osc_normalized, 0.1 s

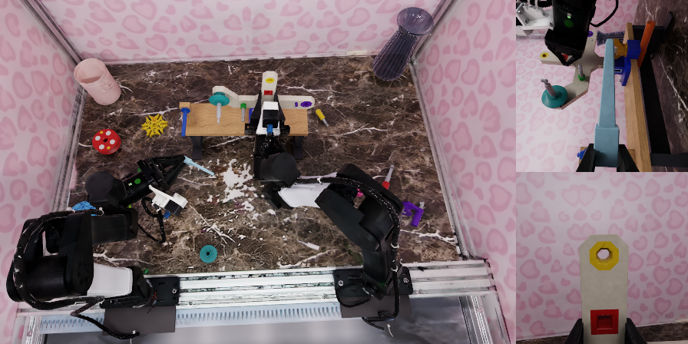R 420 -43 258, 95 -8 30, -7 -100 -5, 32. L 306 178 163, 53 -85 0, -1 0 -100, 17. Camera 5 -2 879, 34 -1 -94, -4 -100 0

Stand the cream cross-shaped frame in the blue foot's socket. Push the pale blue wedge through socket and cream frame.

[0.000, 0.000, 0.000, 0.001, 0.000, 0.004, 0.40, 0.000, 0.000, 0.000, 0.000, 0.000, 0.000, 0.98]
